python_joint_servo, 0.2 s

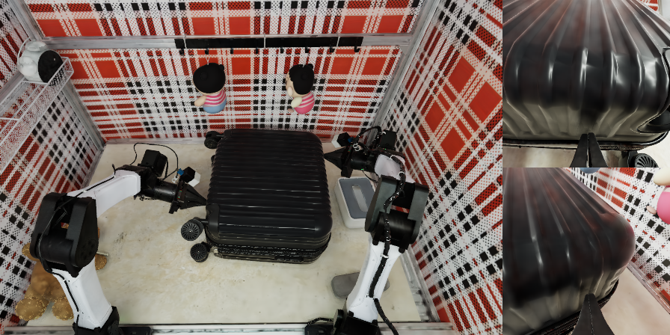R joints -20 126 98 -33 -67 -69, 516 -323 167, 50 80 -34, 87 -47 18, 0. L joints -11 109 74 -40 65 67, 347 80 155, -6 -91 -42, -100 2 10, 0. Camera -122 -67 885, 64 0 -77, -1 -100 -1
right.servo_j([-0.342, 2.191, 1.713, -0.570, -1.171, -1.203])
right.gripper.move(0.000)
left.servo_j([-0.197, 1.894, 1.299, -0.696, 1.127, 1.168])
left.gripper.move(0.000)

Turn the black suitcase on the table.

right.servo_j([-0.342, 2.191, 1.714, -0.574, -1.170, -1.203])
left.servo_j([-0.198, 1.892, 1.294, -0.694, 1.126, 1.151])
